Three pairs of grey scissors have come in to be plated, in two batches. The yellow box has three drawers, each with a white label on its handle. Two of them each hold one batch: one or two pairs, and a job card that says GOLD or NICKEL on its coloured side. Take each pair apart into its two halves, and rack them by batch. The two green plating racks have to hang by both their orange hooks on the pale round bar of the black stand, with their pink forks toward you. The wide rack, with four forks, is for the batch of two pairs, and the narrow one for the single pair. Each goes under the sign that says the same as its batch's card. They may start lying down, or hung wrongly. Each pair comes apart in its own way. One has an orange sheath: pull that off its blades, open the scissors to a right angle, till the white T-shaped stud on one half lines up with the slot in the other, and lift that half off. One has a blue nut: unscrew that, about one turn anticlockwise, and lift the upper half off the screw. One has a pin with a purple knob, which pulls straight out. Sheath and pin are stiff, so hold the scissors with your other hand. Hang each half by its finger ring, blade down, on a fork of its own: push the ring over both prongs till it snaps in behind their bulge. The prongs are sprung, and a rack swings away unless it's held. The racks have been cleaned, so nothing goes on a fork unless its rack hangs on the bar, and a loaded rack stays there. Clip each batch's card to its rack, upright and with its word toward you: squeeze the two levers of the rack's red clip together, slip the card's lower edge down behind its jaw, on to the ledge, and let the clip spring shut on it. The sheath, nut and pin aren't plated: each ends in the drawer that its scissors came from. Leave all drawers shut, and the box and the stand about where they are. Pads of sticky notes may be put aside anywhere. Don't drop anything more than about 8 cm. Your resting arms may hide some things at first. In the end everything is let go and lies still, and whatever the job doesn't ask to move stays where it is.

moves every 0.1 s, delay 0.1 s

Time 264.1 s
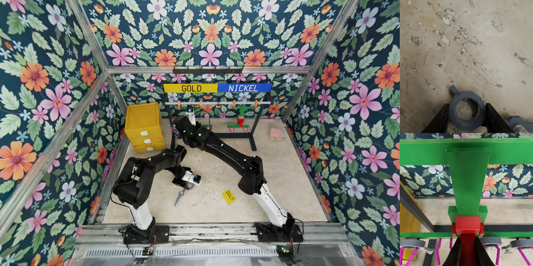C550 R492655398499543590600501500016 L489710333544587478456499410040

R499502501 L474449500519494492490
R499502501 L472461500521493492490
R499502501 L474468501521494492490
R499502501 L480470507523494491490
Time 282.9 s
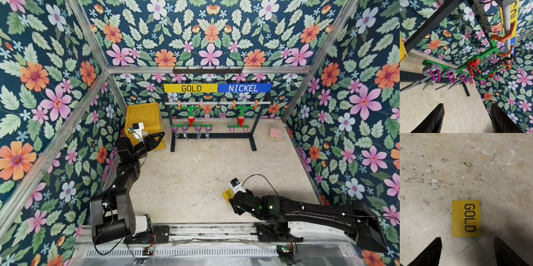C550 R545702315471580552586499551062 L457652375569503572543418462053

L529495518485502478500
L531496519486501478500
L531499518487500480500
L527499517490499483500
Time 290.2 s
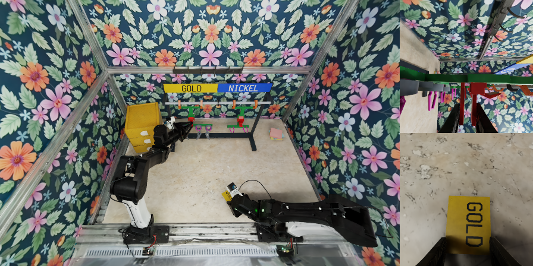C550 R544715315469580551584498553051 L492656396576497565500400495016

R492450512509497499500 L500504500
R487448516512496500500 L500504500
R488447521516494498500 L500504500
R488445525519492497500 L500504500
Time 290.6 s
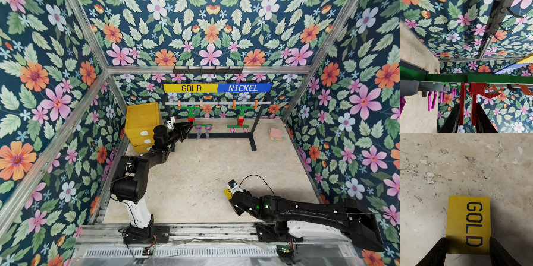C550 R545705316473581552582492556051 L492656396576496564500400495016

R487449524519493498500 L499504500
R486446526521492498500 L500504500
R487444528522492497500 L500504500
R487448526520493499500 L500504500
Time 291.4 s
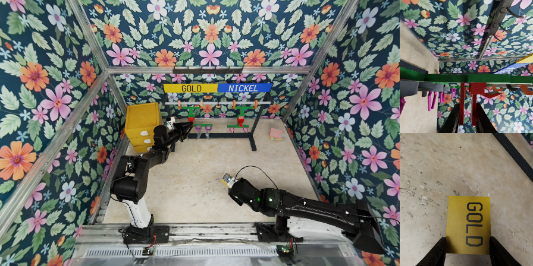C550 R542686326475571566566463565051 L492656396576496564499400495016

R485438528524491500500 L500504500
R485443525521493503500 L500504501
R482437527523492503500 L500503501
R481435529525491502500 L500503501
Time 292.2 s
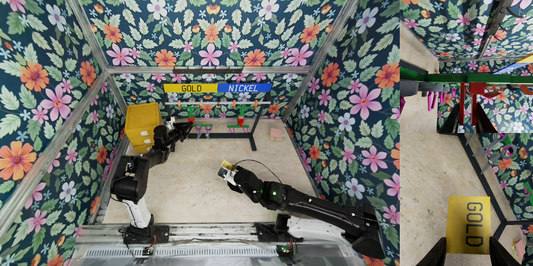C550 R539671335471557577546438563051 L492656396576496564499400495016

R471427536530488501500 L500503501
R475436526524490505500 L499503501
R473436525525489505500 L499503501
R470434527526488504500 L500503500
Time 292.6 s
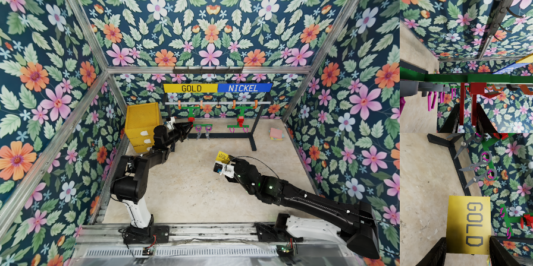C550 R535663344468546583533423555051 L492656396576496564499400495016

R473439523523490506500 L500502500
R471436525524490506500
R469434526525489505500
R472437524523490506500
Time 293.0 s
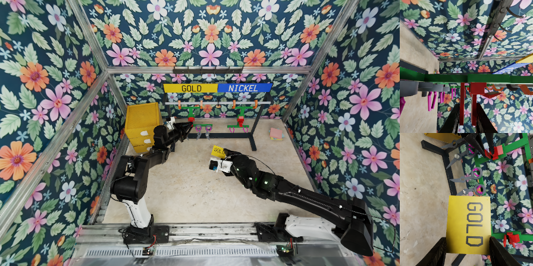C550 R528657351462538585520414547051 L492656396576496564499400495016

R470437525524490506500
R467436525526489506500
R467437524525490506500
R465437525525490506500
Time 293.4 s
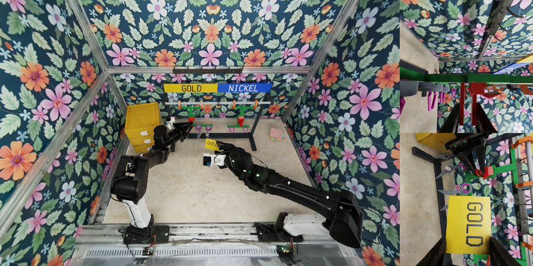C550 R521652359456530585509408538051 L492656396576496564499400495016

R464435525526489506500
R464435525526489507500
R463437525526490506500
R462439525525490506500
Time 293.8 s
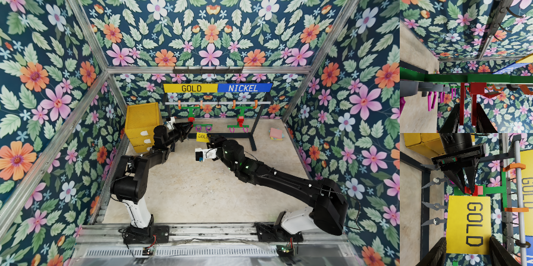C550 R511648367450523583500404527051 L492656396576496564499400495016

R461438525525490506500
R472442517522492507500
R479445517520494508500
R484447518518495509500
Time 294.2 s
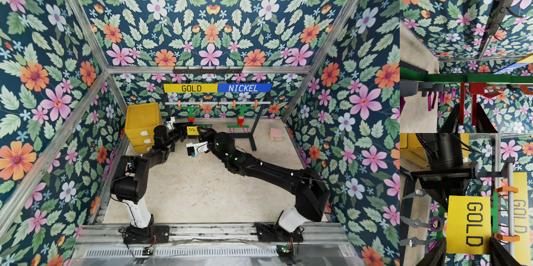C550 R500645374443516581494401515051 L492656396576496564499400495016

R485448521517496509500
R488452517515496509500
R492453515514497510500
R493454515513498511500
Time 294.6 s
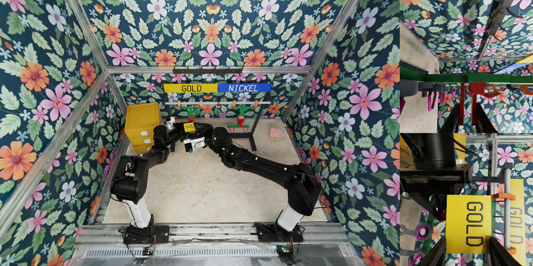C550 R497643380441514579491401510051 L492656396576496565500400494016

R495454513512498512500
R496454512512499512500
R498454512512500512500
R498454513512500512500
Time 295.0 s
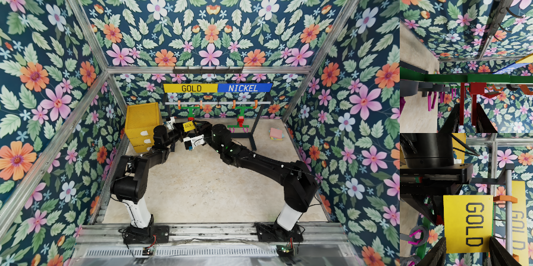C550 R495643383438514578490401509051 L492656396576496564500400494016

R499454514512501512500
R499454513512501512500
R500454511512502512500
R501454510512502513500
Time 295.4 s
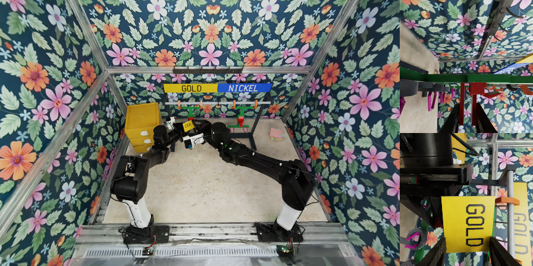C550 R494643384437514576490401510051 L492656396576496565500400494016

R502453509512503513500
R502453508512503513500
R502453508512503513500
R502453508512503513500
R502453508512503513500
R502453508512503513500
R503450516515504515500
R504447523518504517500
R505444531521505520500
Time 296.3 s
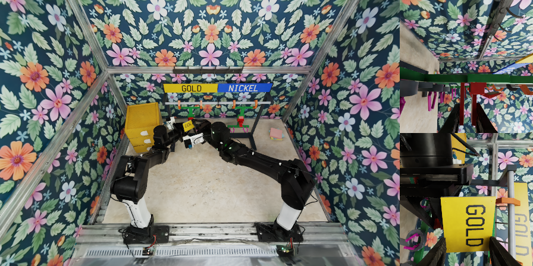C550 R494643385437514576490401510051 L492656396576496565500400494016

R507440534522506521500
R510438529522506520500
R506439514519504518514
R505441508518503516500
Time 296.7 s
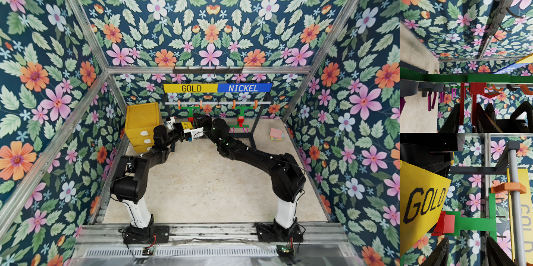C550 R496642396440503580498400502048 L492656396576496565500400494016

R503447506516502515494
R503452508515502514486
R504455507514502512492
R504457507513501511500
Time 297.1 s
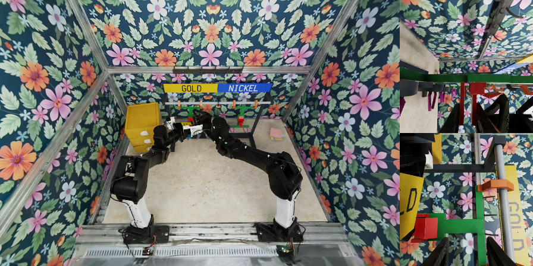C550 R495638398440496580502400497045 L492656396576496565500400494016

R506457507512501511500
R505457508512501511500
R504459505511501511500
R503460502511500510500
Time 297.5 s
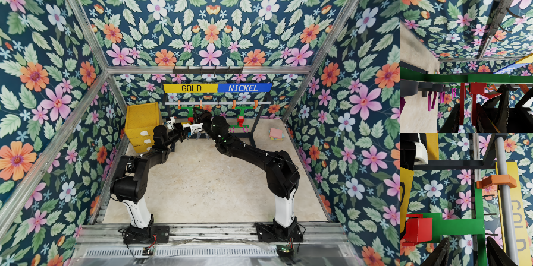C550 R495638401441494580503400495045 L492656396576496565500400494016

R505460501511501510500
R506460500511501510500
R506460500511501510500
R506460500511501510500
R506463500510501510500
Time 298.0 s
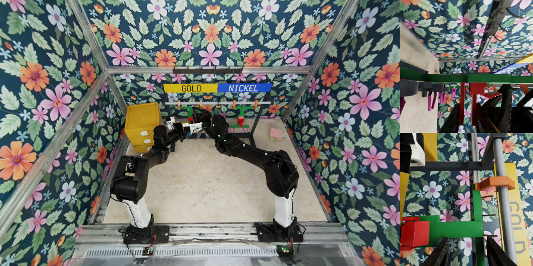C550 R494636401440493580504400494045 L492656396576496565500400494016

R506469500509501508500
R506478501506502506500
R506478500506502506500
R506479500506502506500
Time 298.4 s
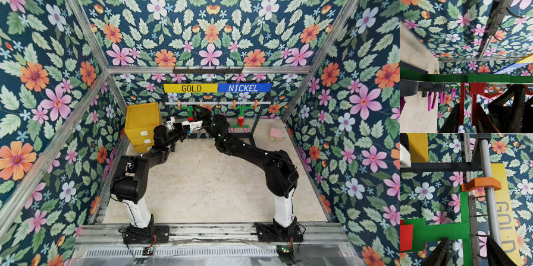C550 R494633401440489579507401491045 L492656396576496565499400494016

R506479500505502506500
R507484493503501504484
R508488487501500502484
R509495481498499499492
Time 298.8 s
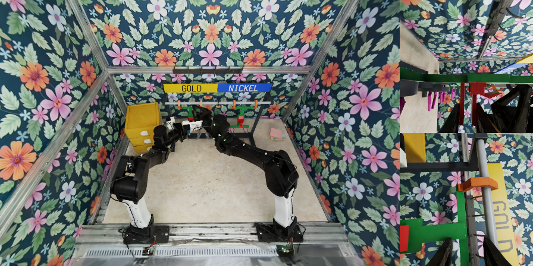C550 R494632401441486579509401489034 L492656396576496565499400494016

R509503475495498496500
R511506466493494494500
R510513460490491492500
R509521458488489490500
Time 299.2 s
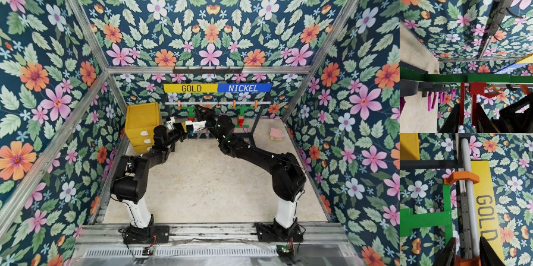C550 R499627396441485579510401488029 L492656396576496565499400494016

R507524461488487489500
R504526465488487489500
R500529471489489490500
R498530473489490490500
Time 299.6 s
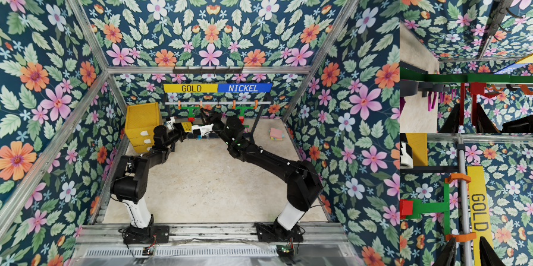C550 R504626388435490576506401492029 L492656396576496565499400494016

R497531475489490491500
R498529476490491491500
R499526477491492492500
R499525478491492492500
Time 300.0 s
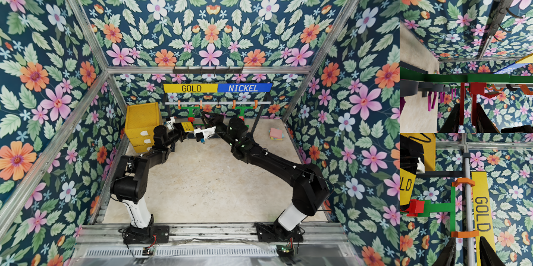C550 R505627384432494573504400496029 L492656396576496565499400494016

R499525478491492492500
R499526478491492492500
R498527480491493493500
R497527482492494493500
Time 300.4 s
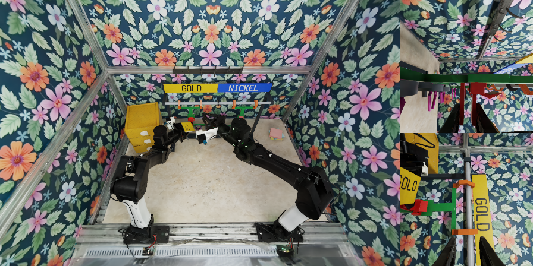C550 R506627381430496571502400497029 L492656396576496565499400494016

R496527485492495493500
R496526486492495493500
R496525486493495494500
R496524486493495494500
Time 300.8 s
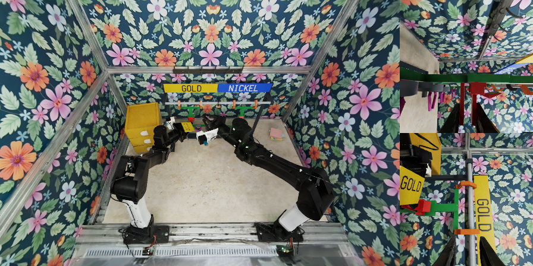C550 R507628380429498570501400499029 L492656396576496565499400494016

R496520489494496495500
R497514493496497496500
R498508496497498498500
R498505497
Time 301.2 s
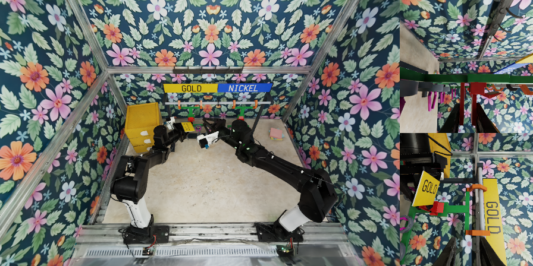C550 R507633378427505568497400504029 L492656396576496565499400494016

R499501498
hold
R499498499
R499498499
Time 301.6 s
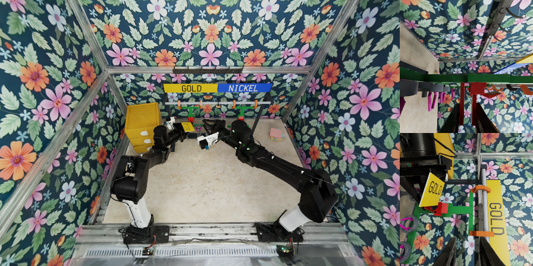C550 R507634378426506567496400505029 L492656396576496565499400494016

hold
hold
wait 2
R499507500500498504490
R497516498499495507490
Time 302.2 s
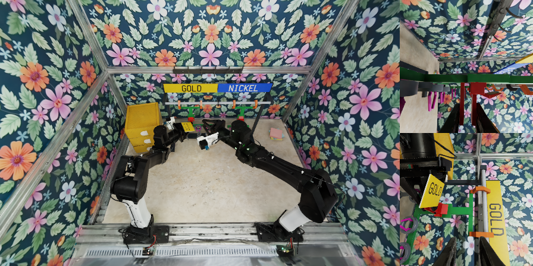C550 R506634378426506567496400505027 L492656396576496565499400494016

R495528497498491513494
R494532498498488517500
R493523500499490514500
R495521502499491514500
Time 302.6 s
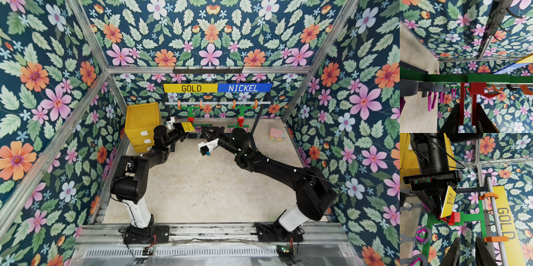C550 R505641375421502562504400508020 L492656396576496565499400494016

R495512500500491515500
R496515499500491515500
R498515502499493511500
R496511504499495509500
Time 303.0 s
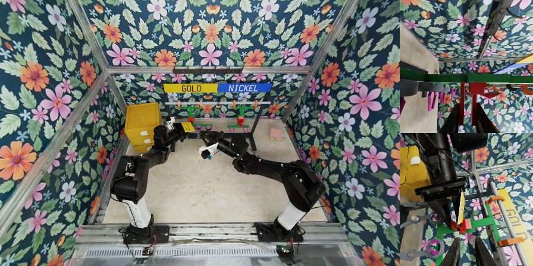C550 R503648374416493554515402511020 L492656396576496565499400494016

R494505505500496507500
R492507507500497506500
R494508508499498504500
R494504510499499503500
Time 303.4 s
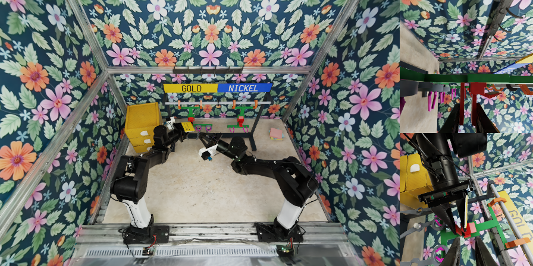C550 R502652374414487550522403513020 L492656396576496565499400494016

R494499511
R492497512
R491500512
R491503511
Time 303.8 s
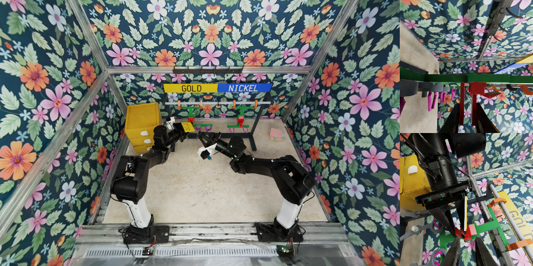C550 R501651375414485549524404513020 L492656396576496565500400494016

R493505509
R494506507
R496507507
R496507507
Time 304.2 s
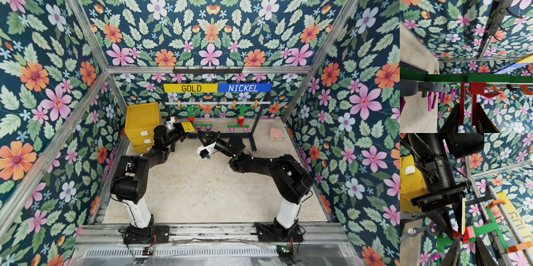C550 R500650376414485549524404512020 L492656396576496565500400494016

R496507507
R496507507
R497506506
R498505504
R499502502
